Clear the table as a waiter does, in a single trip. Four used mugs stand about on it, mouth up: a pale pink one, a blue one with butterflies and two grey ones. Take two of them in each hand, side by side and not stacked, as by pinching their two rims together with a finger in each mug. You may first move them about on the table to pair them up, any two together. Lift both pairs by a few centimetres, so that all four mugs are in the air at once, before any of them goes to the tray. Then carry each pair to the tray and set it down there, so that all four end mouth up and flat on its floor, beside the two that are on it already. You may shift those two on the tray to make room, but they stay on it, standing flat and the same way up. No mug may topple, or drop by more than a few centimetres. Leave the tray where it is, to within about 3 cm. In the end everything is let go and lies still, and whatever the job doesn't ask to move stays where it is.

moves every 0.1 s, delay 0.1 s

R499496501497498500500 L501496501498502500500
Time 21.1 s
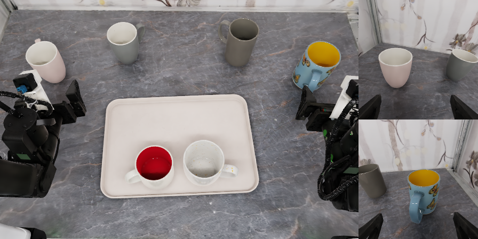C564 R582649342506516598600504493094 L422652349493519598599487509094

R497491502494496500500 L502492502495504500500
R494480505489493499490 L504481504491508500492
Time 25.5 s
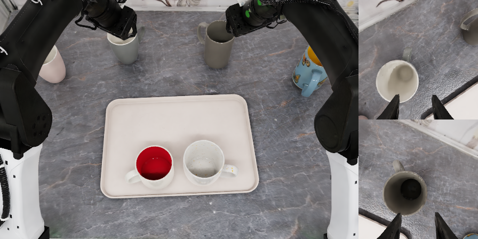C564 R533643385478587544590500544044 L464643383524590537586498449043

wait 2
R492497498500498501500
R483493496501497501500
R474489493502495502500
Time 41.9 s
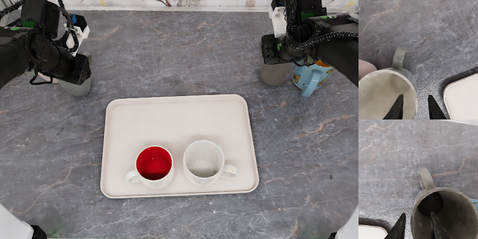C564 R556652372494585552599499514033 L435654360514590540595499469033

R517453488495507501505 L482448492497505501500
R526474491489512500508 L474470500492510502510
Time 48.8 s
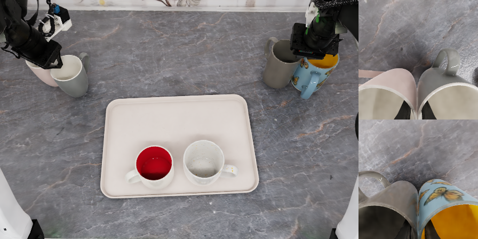C564 R576656371505597523598500481016 L417658368514597521587498452014

R499459504508500500490 L497460505507501500490
R499462508509499500490 L496464508509501500490
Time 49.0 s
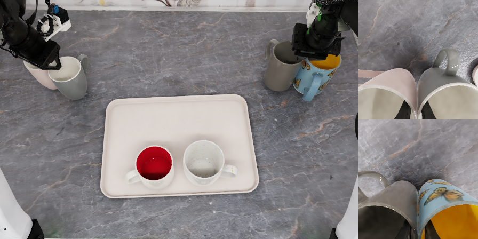C564 R576655369505598518598499481016 L417656365514598516587495452014

R498463510510499500490 L497467509509501500490
R498463511511499500490 L497469509509501500490
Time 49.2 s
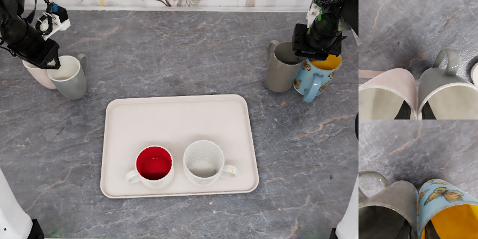C564 R576654368505598517598499481016 L417656365514598516587495452014

R498464512511499500490 L497469510510501500490
R498465512511499500490 L497469511510501500490
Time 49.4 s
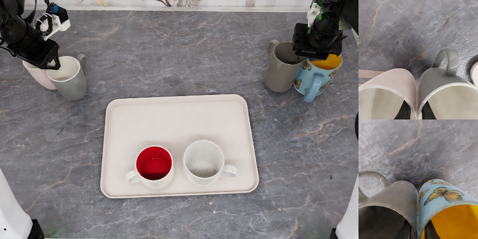C564 R576654368505598517598499481016 L417655365514598515587495451014

R498467511510500500490 L497471511510500500490
R499473508509500500490 L499475508508500499490
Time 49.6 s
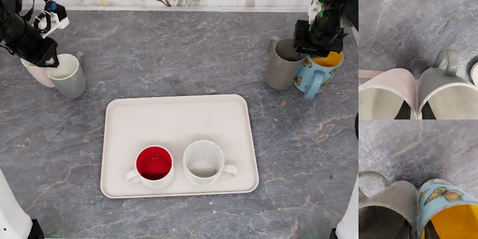C564 R576651369505598520598499481016 L416654366514597517587496451014

R500479504506500500490 L501481504506500499490
R500484502505500499490 L502487503504501499490
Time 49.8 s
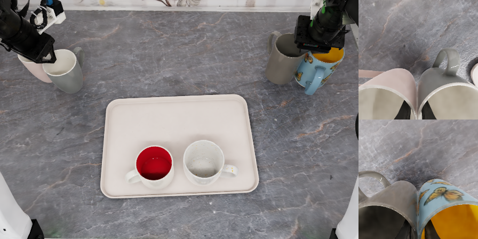C564 R576649371505597523598500481016 L416651367514597521587498451014

R500489502503500499490 L502494501
R500495501 L501499501
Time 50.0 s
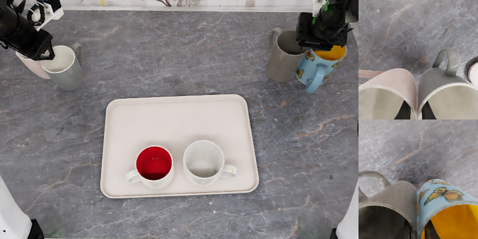C564 R576647371505597524598500481016 L416648367514596523587499451014

R501499501
L500502500
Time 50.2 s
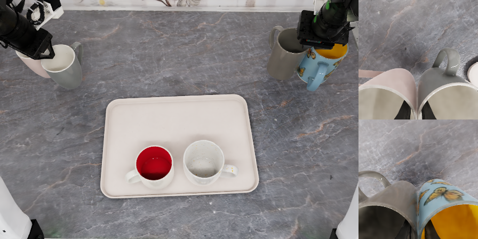C564 R576645371505596526598500480016 L416648368515596524587499451014

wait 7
R492501497500499500490 L507502496
R485501492 L514502492
R473501485500497501490 L526502486
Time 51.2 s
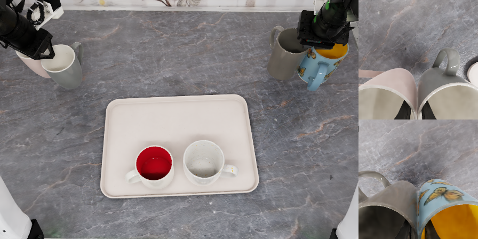C564 R576645371506596526598499481016 L416648367515596524587499451014

R464502479500497501490 L534500481500498500490
R460503477500497501490 L541499480
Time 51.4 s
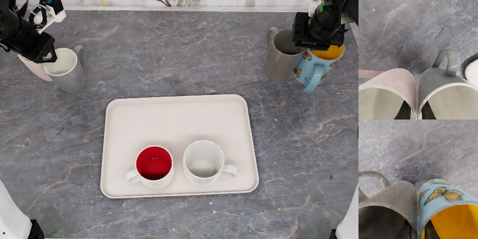C564 R572645369506596526599499483016 L419648365515596523587498450014

R461504478500498501490 L540499481501497501490
R464505480500499501490 L536500482501496501490
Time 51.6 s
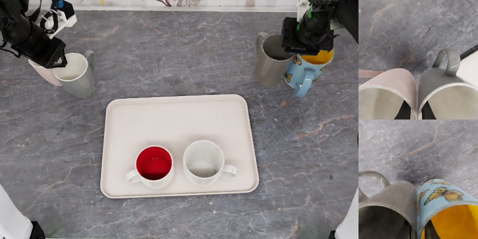C564 R566644365505596526599499486016 L425648362516596522586497449014

R466506480500500500490 L533503483501495502490
R467507480500500500490 L532504482501495502490
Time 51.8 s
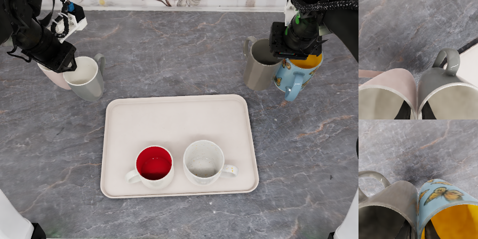C564 R558644361503596527599500489016 L433647357517596523586497449014

R466507479499500500490 L533504482500495502490
R466507479499500500490 L533504483501495502490
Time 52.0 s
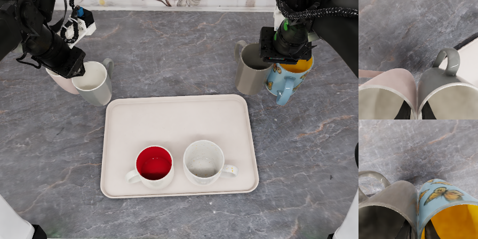C564 R551644358503596527600500491016 L439647353517596523586497449014

R466507479499500500490 L533504483501494503490
R467508477499500499490 L533504482501494503490
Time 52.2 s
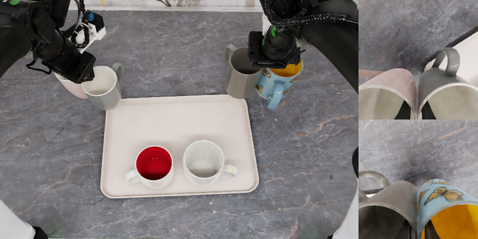C564 R545643355501596528600500494016 L445647350517596523586497449014

R468508477499500499490 L532504482501494503490
R468508477499500499490 L531505483501494502490
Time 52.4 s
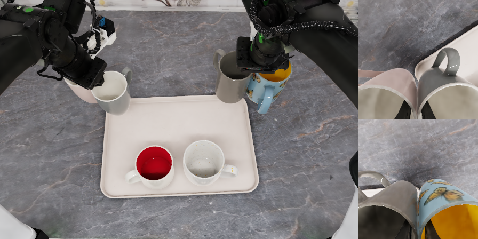C564 R538643352501596528600501496016 L451647346517596523586497450014

R468508478499500499490 L530505483501494503490
R469509478499500498490 L531506483501493503490
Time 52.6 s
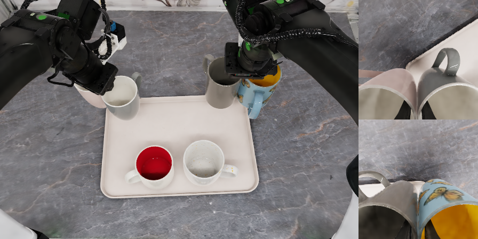C564 R532643349500596528600501498016 L457647343517596523586497450014

R469509478499500498490 L531506483501493503490
R471510478 L529507484501493503490
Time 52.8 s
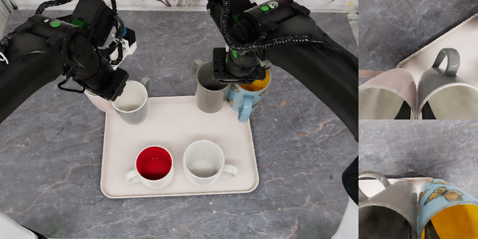C564 R525643345499596529600501501016 L463647339516596522587497450014

R475510480498501498490 L524507486501493503490
R486510487498502497490 L513507493502494503490
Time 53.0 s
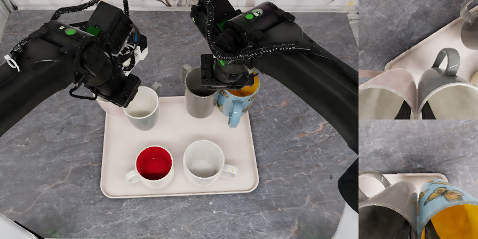C564 R519643342497596529600502503016 L469647336517596522587496450014

R493517492498503497490 L505513497502494503490
R497522495498503496490 L501518499503495503490
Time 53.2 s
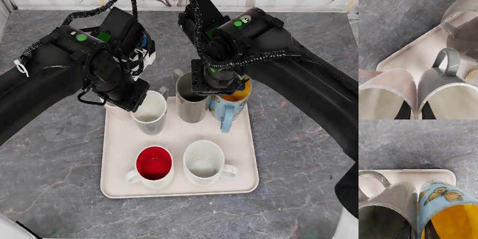C564 R515643339496596529600503504016 L472648334517596521587495451014

R500523498498503496490 L499516501503495504490
R503527499498503495490 L499516502503496504490
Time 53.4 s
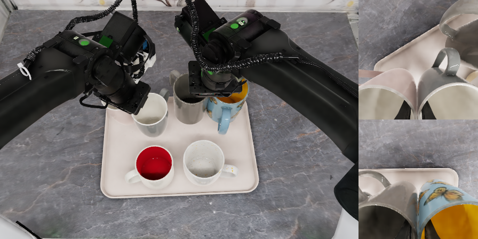C564 R514643339496596529600503503016 L472650333516596521588495453014

R503530499498502496490 L500514504503497503490
R503529499498502496490 L499514505503497503490
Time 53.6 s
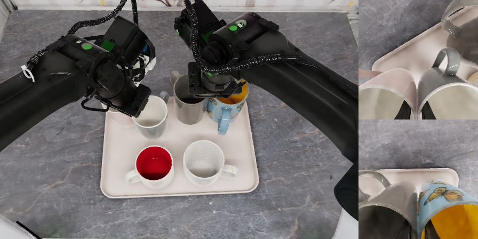C564 R514645339497596529600503503016 L472651333516596522588496453014

R503528499498502496490 L498515504502498503490
R503525500498502496490 L497516503502498504490
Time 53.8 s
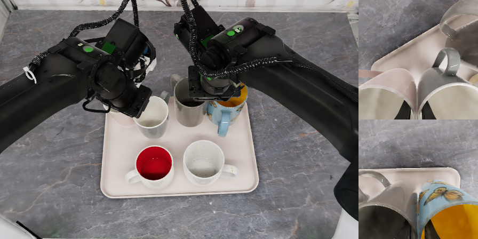C564 R514647338497596529600502502016 L473652333516596522589496454014

R502525501498501497490 L497517503502498504490
R503526500498501496490 L497518503502498504490
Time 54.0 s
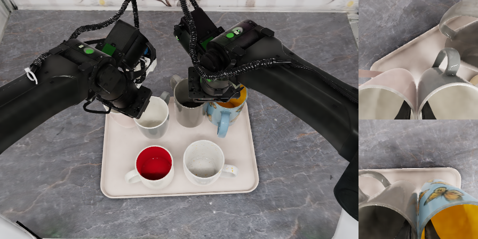C564 R514648339497596529600502502016 L473653333517596523589496454014

R504528499498501496490 L497518503502498504490
R504529499497501496490 L498518504502498504490
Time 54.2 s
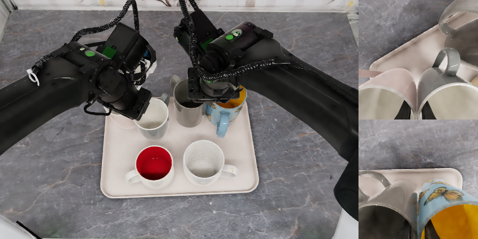C564 R514649339497596529600503502016 L473655333517596523589496454014

R504525499497501496490 L498515504502498504490
R503521499498501496490 L498513503501498504490
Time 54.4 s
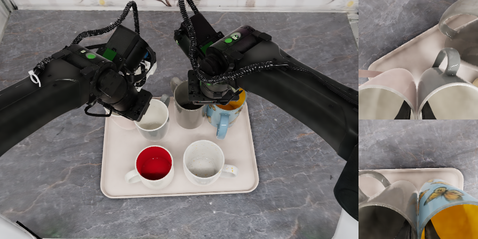C564 R514651339497596529600502502016 L473656333517596523588496454014

R503520500498501496490 L497512503501498504490
R504521499497501496490 L497512502501498504490
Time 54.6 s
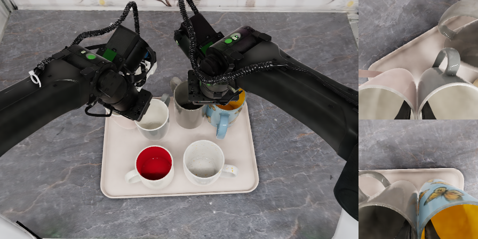C564 R514651339497595530600503502016 L473656333517596524588496454014

R505521498497501496490 L497513502501498504490
R505521498497501495490 L497513502500498504490
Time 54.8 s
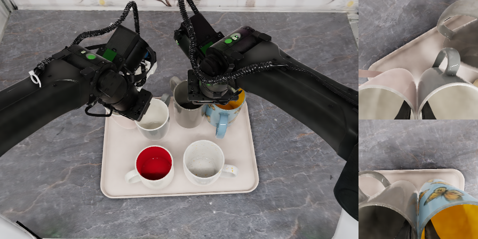C564 R514651339497595530600503502016 L473656333517596524589496454014

R505519498497501496490 L497511501500498504490
R503515499497501496490 L498508502500499503490
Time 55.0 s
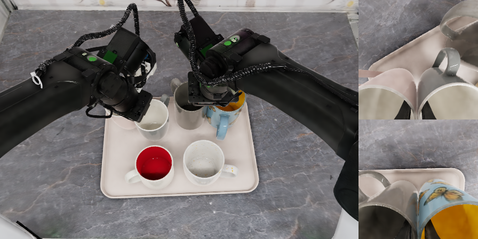C564 R514652339497596529600502502016 L472657333516596524589497454014

R502511499498501497490 L499507501
R501506499 L499505500
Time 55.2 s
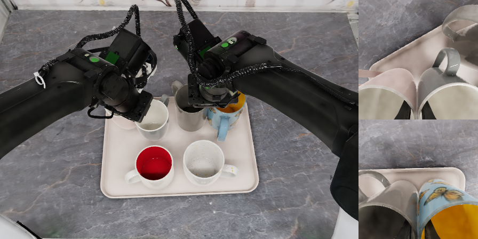C564 R515655339499596528600500502016 L472658334514596525589498455014

L499502499
L499502499
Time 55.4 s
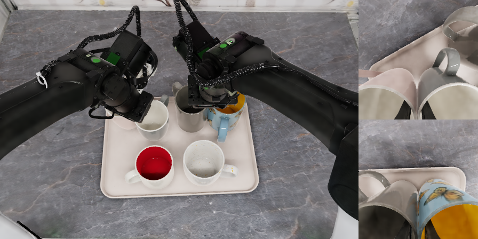C564 R515655339500596528600500501016 L472658334514596525589499455014

L499502499
L499502499
L499502499
L499502499
L499502499
L499502499
L499502499
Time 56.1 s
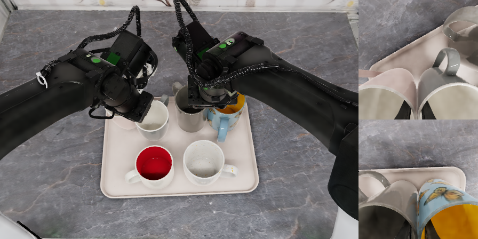C564 R515655339500596528600500501016 L472658334514596525589499455014

L499502499
R501501500499500500527 L499502499499500501529
R501501500499500500527 L500501499499500501529
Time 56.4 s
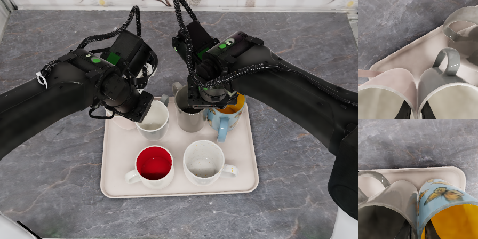C564 R515655339500596528600499501018 L472658334514596525589499455017

R500501499499500500522 L499502498499500501522
R500504496 L498502496
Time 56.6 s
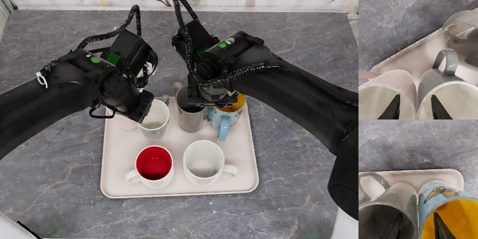C564 R515655340501595530600499500041 L473658335514595527589499455042

R500504495497499501500 L498503496
R500504495497499501500 L498503496
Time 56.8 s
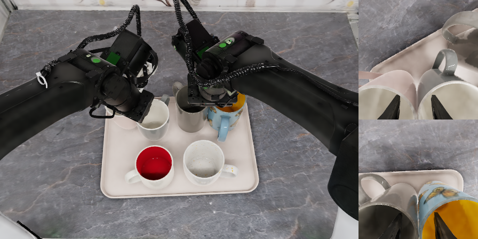C564 R515655340501595530600499500042 L473658335514595527589499455042

R500504495497499501500 L498503496
R501496493 L497492494
R501487492 L497481493
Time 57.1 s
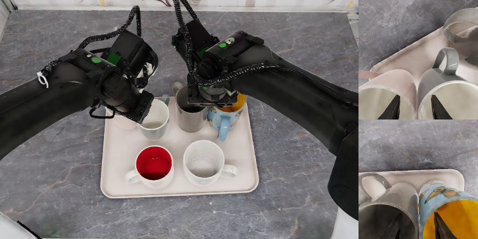C564 R514655340500596529600499501042 L472658334513596525589499455042

R504469490 L495462493
R505452490 L495444493
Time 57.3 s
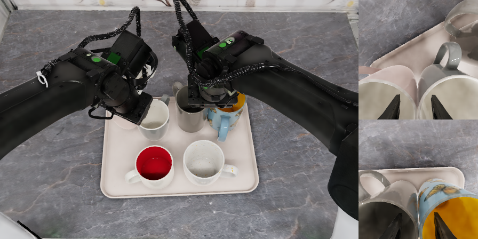C564 R515654339501596528600499501042 L471658333512597523589500455042

R513444491500500501513 L487435493502500498513
R522443490500500500513 L478435491502500498513
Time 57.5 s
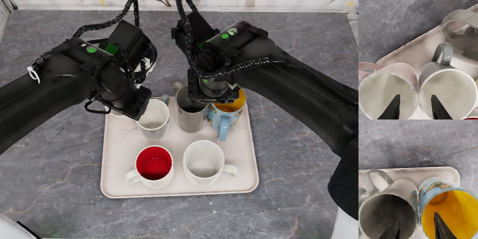C564 R515648339500596528600499501045 L471650333512596524589500455045

R526454489499500499512 L475450490500500499513
R526464491499499499506 L474464490498500500506
